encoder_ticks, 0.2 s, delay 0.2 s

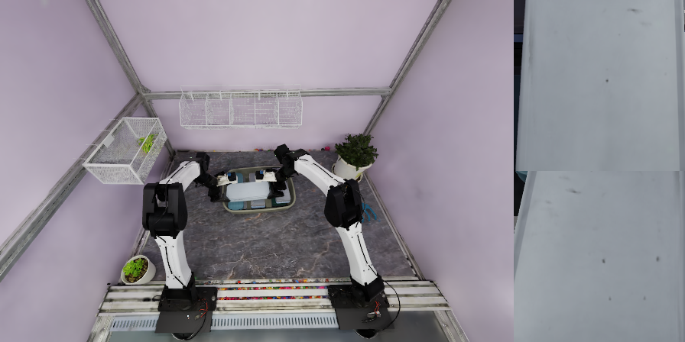R joints 27 138 125 -66 -32 -69, 422 2 81, -7 54 -84, 99 13 0, 89. L joints -2 120 93 -58 36 85, 411 194 76, 4 -59 -81, -100 -5 -1, 88. Camera -53 57 795, 63 0 -77, -1 -100 -1
2351,3615,3465,1303,1685,1267,89,2030,3413,3102,1383,2455,3010,88

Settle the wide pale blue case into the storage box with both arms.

2339,3608,3527,1236,1688,1296,89,2030,3412,3102,1381,2450,2984,47
